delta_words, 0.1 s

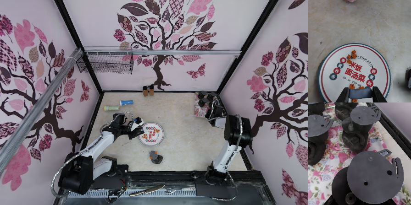R 492 859 585, 32 61 73, 91 1 -41, 55. L -77 769 383, 81 53 25, 33 -6 -94, 29. Camera 903, 1 78 63, 100 -1 0

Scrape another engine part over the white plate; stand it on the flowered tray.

R right 20 down 1 away 15 tipaway 3 cw 3 tipright 3 close 41 L right 0 close 29
